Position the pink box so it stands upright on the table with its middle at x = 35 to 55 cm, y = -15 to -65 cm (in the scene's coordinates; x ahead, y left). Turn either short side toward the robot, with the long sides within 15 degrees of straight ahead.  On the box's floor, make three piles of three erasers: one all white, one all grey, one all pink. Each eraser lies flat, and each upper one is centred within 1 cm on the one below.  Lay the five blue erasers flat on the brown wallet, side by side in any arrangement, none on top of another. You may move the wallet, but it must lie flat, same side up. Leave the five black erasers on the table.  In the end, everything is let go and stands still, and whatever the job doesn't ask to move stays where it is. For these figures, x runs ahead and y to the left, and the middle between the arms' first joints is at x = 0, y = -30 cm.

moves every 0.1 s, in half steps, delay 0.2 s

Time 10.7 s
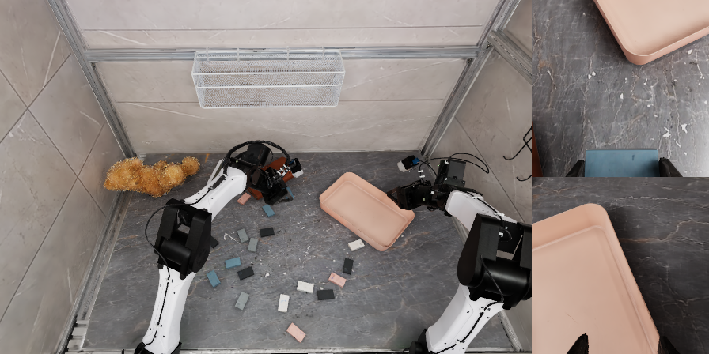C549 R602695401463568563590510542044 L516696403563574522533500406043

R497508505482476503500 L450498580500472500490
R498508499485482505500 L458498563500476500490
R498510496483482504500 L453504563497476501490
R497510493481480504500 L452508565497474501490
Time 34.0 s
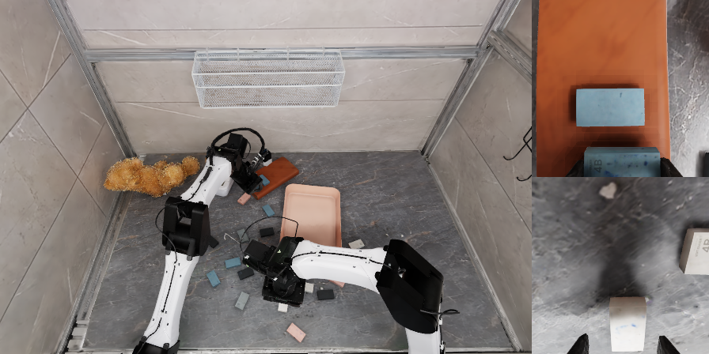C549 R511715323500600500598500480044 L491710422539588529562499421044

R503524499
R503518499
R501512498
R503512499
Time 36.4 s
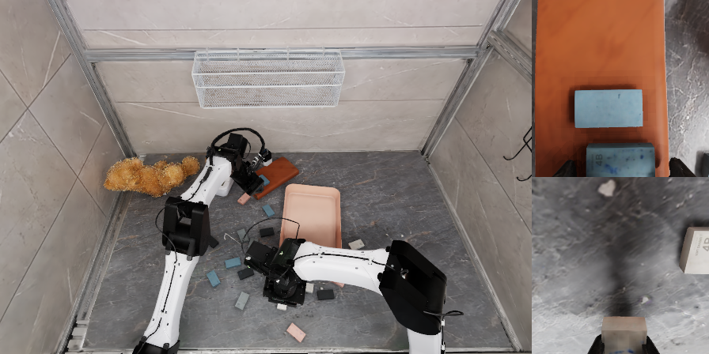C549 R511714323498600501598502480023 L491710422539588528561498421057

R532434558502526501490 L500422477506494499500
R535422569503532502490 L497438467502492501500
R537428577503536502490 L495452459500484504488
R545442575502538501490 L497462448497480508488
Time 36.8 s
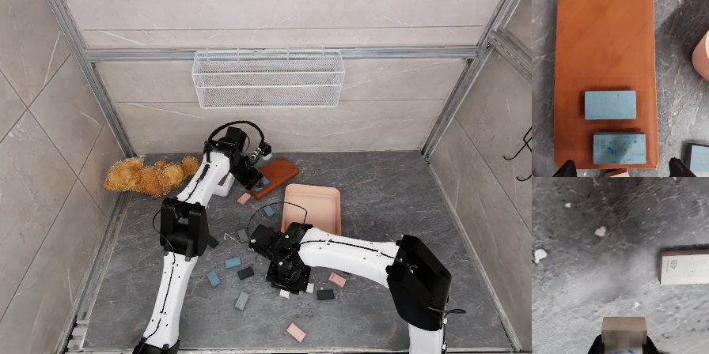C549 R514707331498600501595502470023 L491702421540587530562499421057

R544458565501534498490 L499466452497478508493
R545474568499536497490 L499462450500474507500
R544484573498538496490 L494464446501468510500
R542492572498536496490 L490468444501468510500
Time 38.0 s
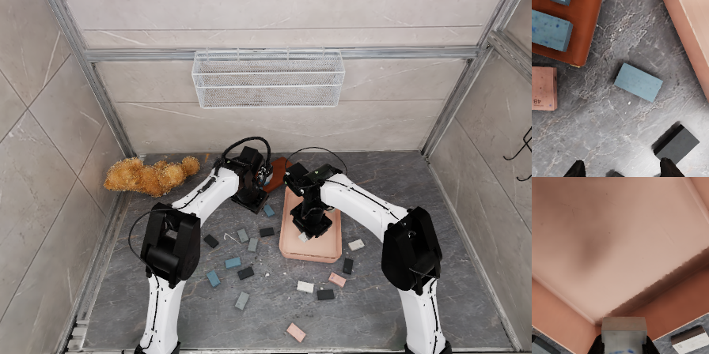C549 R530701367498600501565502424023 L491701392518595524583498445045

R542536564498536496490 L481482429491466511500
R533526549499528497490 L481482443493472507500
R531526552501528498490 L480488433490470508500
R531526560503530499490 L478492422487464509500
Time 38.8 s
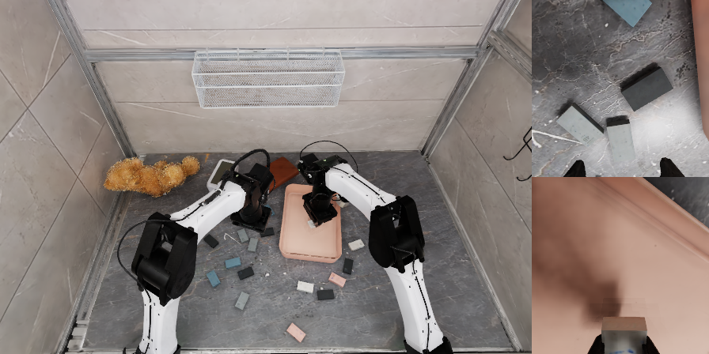C549 R540712384500600498541498409023 L491702374508598515594498466045

R506516509 L486516470500482504500
R506512506 L489506484505486503500
R505508508 L491502492508488503500
R506508506 L491502492507490504500
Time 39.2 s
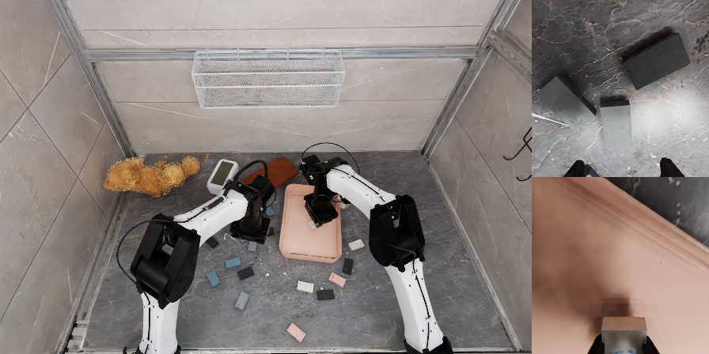C549 R541715385500600499539499408023 L490708367504599510596498473045

R507506504 L491502492505492503500
R508506503 L491502492505494503500
R507506504 L488504490505494503500
R507504504 L488506490504494505500
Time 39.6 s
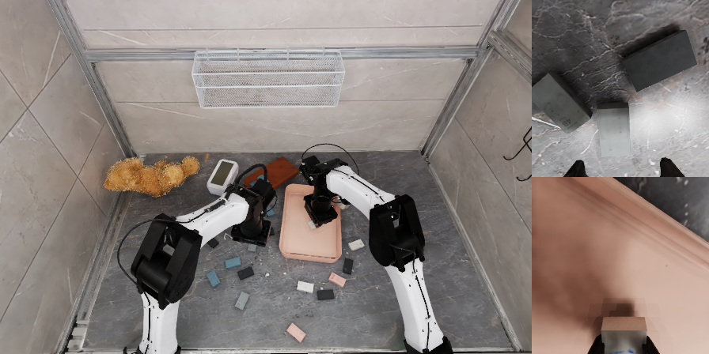C549 R541716385499600500539500408023 L490711367504599510597498476045

R507504504 L489502491505494503500
R506504501 L490496494505494503500
R506504501 L490494494505494503500
R508502503 L489490495504496505500
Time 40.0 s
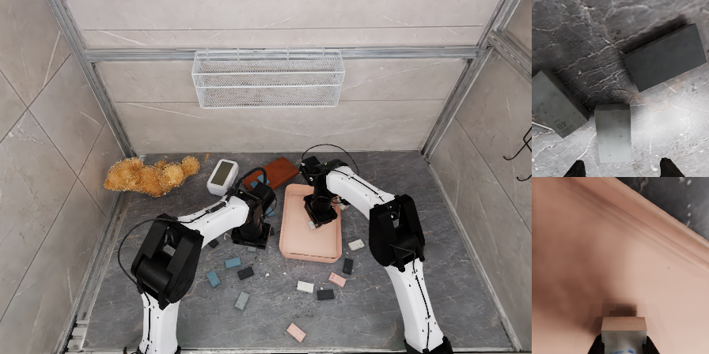C549 R540717385499600500539500408023 L490713366504599510597498477045

R506502501 L489490495504496505500
R504502500 L488490493504496505500
L488490493504496505500
L490490494
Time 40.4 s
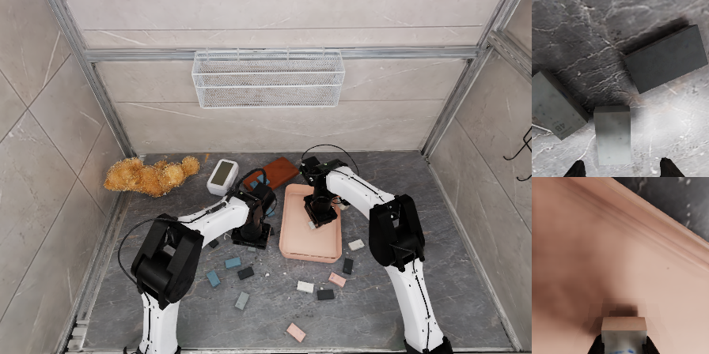C549 R540717385499600500539500408023 L490713366504599511597498478045

L494488499
L496492500
L497498498
L498502496
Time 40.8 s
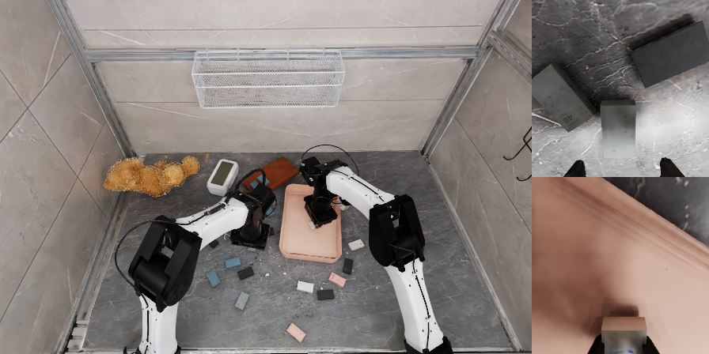C549 R541717385500600500538500408023 L489712366503599513598500479045

L498502496
L499502497
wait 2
L501512503498498499493
L502520508498498499493
L503526511
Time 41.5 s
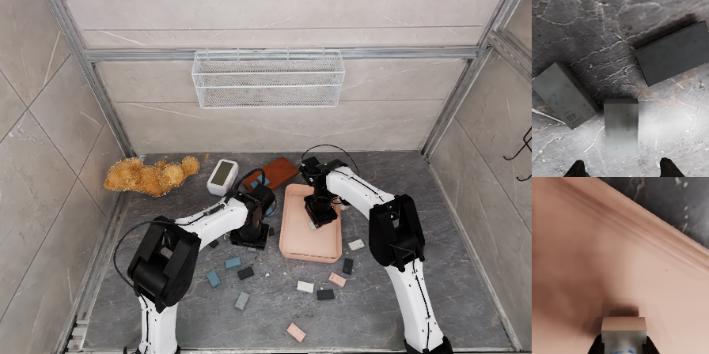C549 R541717385500600500538500408023 L489712365502599513598501480044

L504530512498496499500
L504532512
L504538509
L502542508
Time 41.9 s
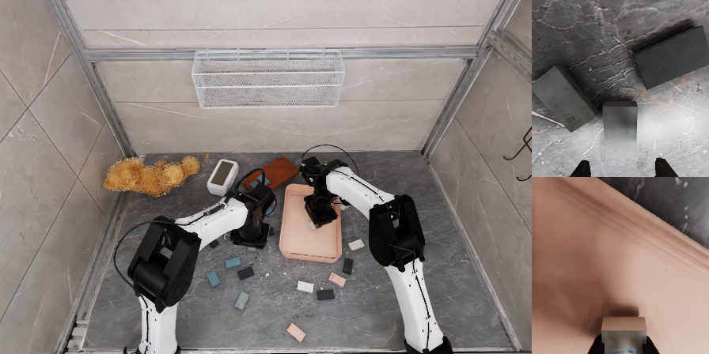C549 R541717385500600500538500408023 L489712366503599514598500480039

L502542508
L502542508
L503538507
L501534506
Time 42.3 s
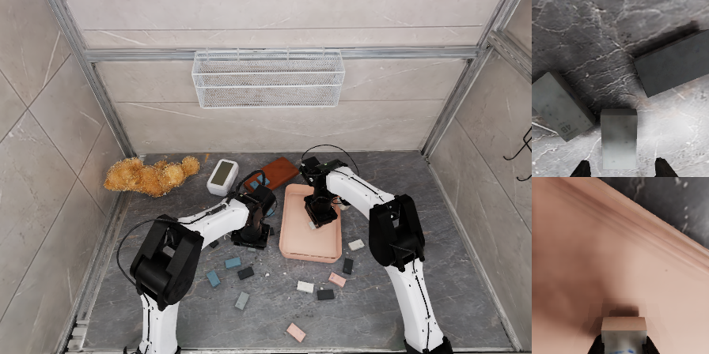C549 R541717385500600500538500408023 L489714366503599514598500480039

L501528503
L501526503
L501526503
L500526504
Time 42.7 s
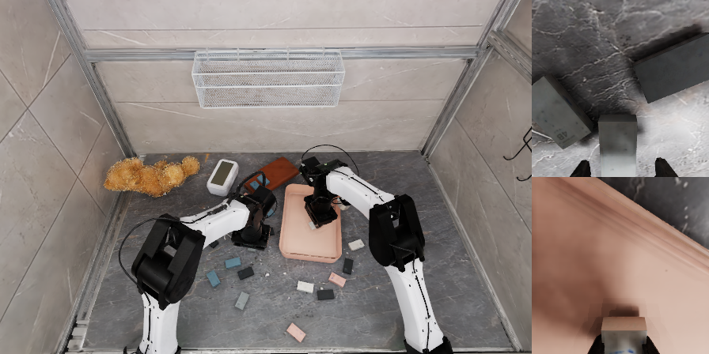C549 R541717385500600500538500408023 L490715367503599514598500480039

L501524503
L501514503
L501504503
hold
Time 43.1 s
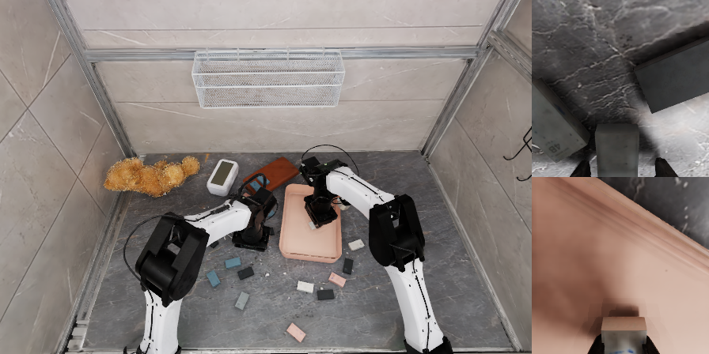C549 R541717385500600500538500408023 L490718367502599512598501480039

hold
hold
hold
hold
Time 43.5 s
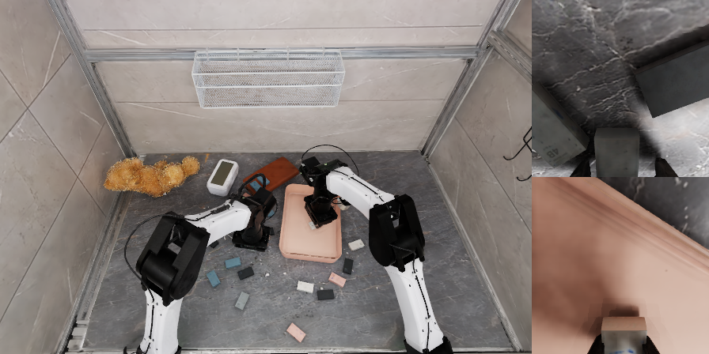C549 R541717385500600500538500408023 L490719367502599512598500481039

hold
R500502500498500499521 L500500500502500501472
R500504500498500499521 L500500500502500501472
R500502500498500499515 L500500500500500500485
L500498500500500500488
R499476506505500503500 L501486503504500498488
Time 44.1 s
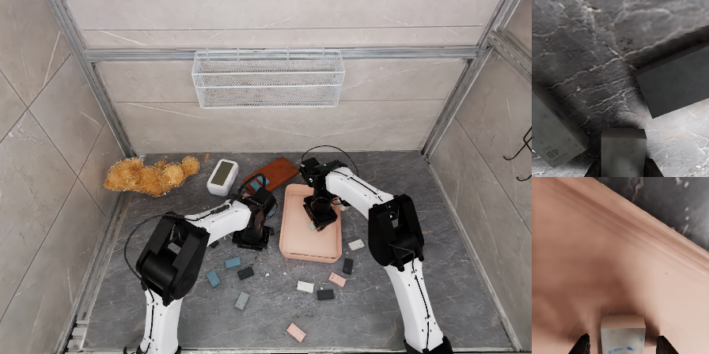C549 R541718385500600499538499408043 L490719367502599512598500481024

R496458510510500504500 L503474507508500495488
R496430510511500505500 L504448505509500496490
R496404510511500505500 L502422504510500495490
R513376501512490503500 L511404502509500496490
R531360491513482499500 L520392506509500496490
R556378474510474495500 L533392504507498497490
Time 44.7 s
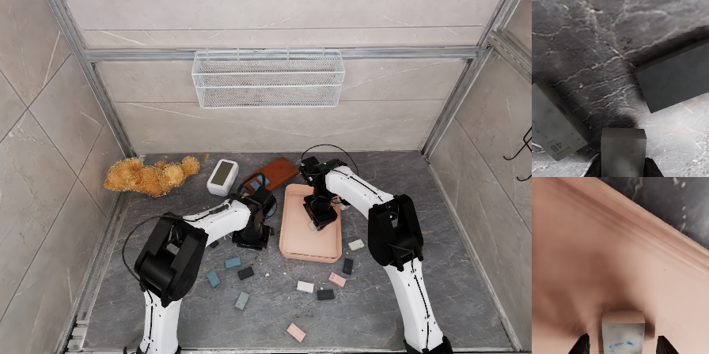C549 R541715385500600499539499408043 L490716367503599513598500481024

R569400470513468491500 L536398495
R583434462512462489500 L548424483
R587458460511456486500 L558452480498498503490
R566468478514460490500 L547480478496496507490
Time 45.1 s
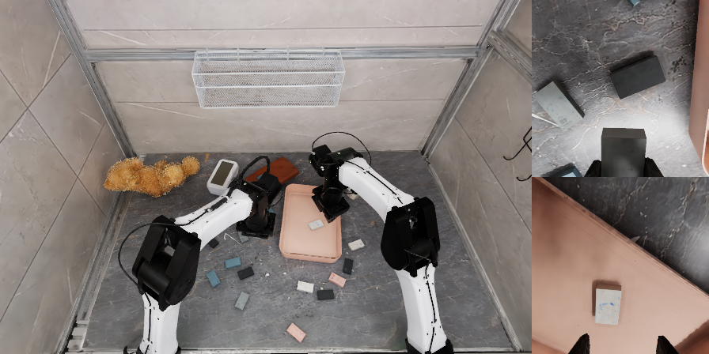C549 R548702382502600503548501412043 L495702369506598517598497482024

R559468490519460493500 L554498482493496507490
R558468494522458495500 L560504483493494507490
R559468490520462494500 L565500487496494507490
R565464491523458493500 L573496485499494506490
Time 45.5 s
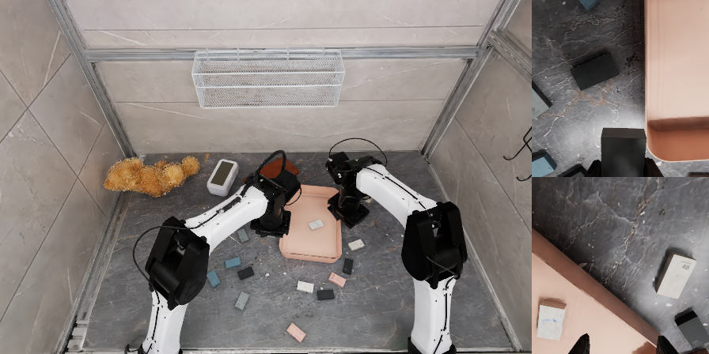C549 R562702374508600503565497424043 L507699367505599515598498482024

R569466491526456493500 L574496483497494508490
R558468494525460494500 L558496487499494506490
R563468494525458494500 L543502487496494507490
R563470497528454494500 L530508486496494507490
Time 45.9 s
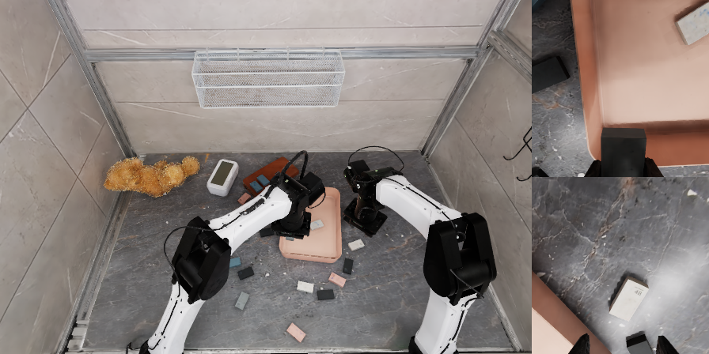C549 R572702369511599508576497435043 L520699366505599515599498483024

R554472496525460494500 L522504491497496508490
R560470495525458494500 L514522492499496506490
R561470496528454494500 L508536491499498506490
R553474498524460496500 L503536492
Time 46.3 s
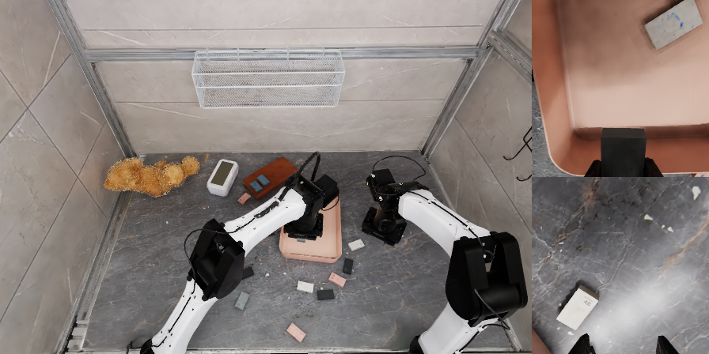C549 R583702364511598515586498449043 L526701366504599513599498486024

R552472497525458497500 L500548496
R543472503526456500500 L503550499
R540476499523458500500 L504548500
R522472507523466500500 L506534501
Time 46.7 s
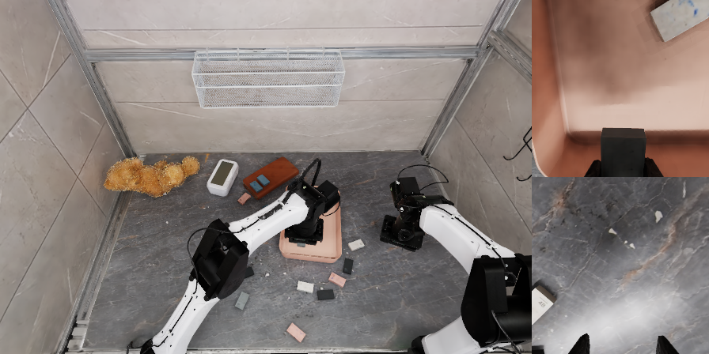C549 R595702359511597523594497465043 L526707364501599511599500487024

R513474513522470502500 L508528503
R511476512521472501500 L506524501
R515476510519476503500 L504526500
R512476510519478503500 L501526498
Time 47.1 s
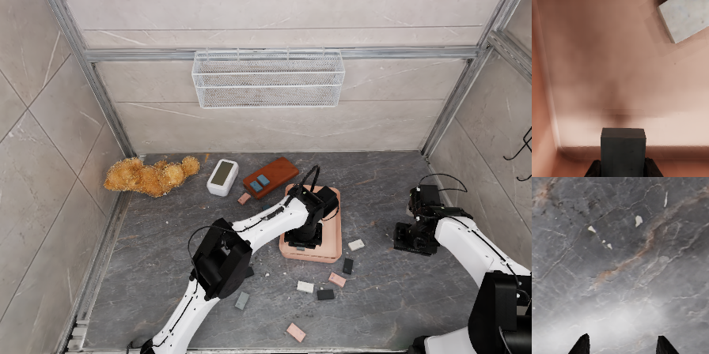C549 R600702357509596527597497476043 L526711364502599511599500487024

R506474513519480503500 L503522499
R503476514519482503500 L501522498
R503476514519484503500 L501520498
R505478510519484503500 L499522497
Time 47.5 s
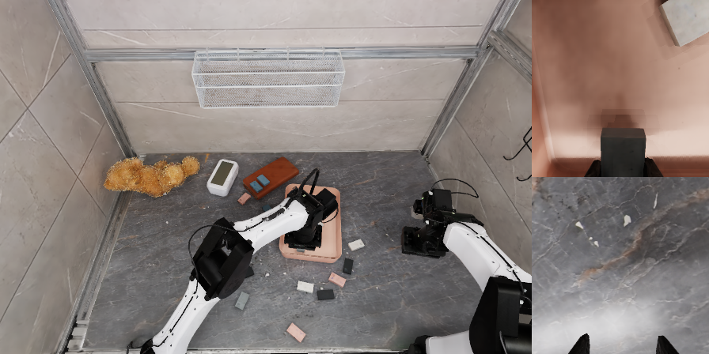C549 R604702355508595530599497484043 L526714365502599512599499487024

R503476514519486503500 L501518498
R498474515518488504500 L501516498
R493472519517490503500 L499512497
R490474520517492503500 L499510494
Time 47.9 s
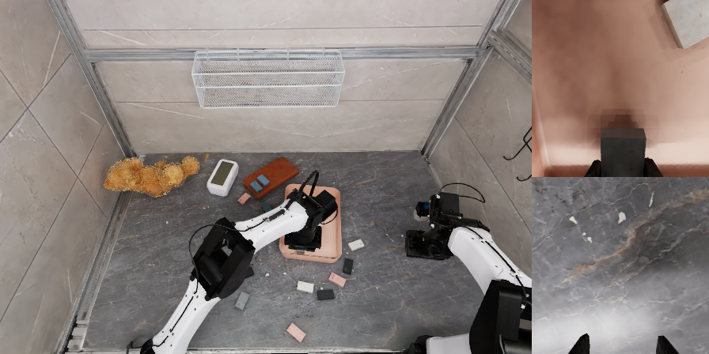C549 R606703354506595531599497487043 L526715365503599512599499487024

R491474518517494503500 L499510494
R491474518517496503500 L498508496
R492476516515496502500 L499506497
R495486511508498503500 L499506497
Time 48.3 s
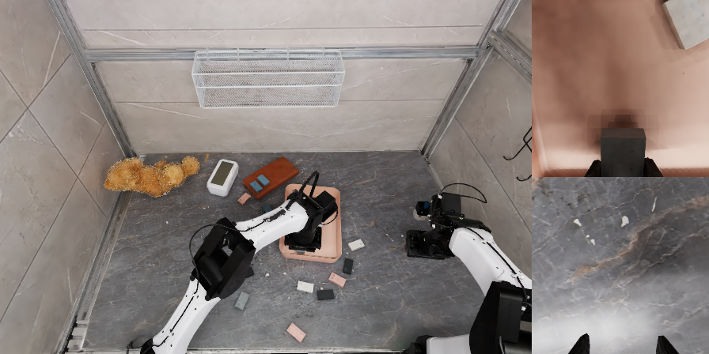C549 R606702355505594534599498490043 L526716364502599512599499487024

R499496506 L498504499
hold
hold
hold
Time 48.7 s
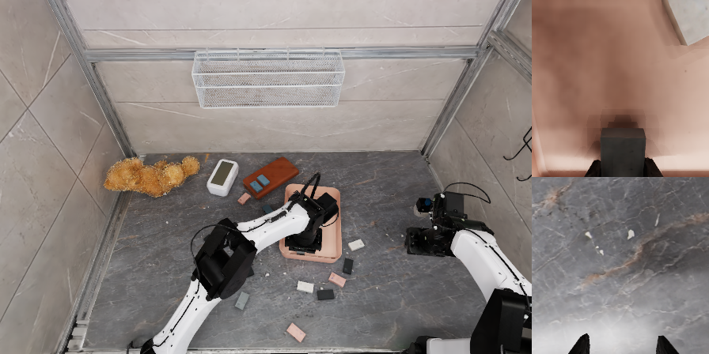C549 R605699356503592538600500491043 L526717364501599512599501486024

hold
R491498499498494499494 L501502503502500501490
R480496494497486498494 L500506507
R464496489496478500500 L501504506504500500522
R451498484493472500500 L502502504503500499522
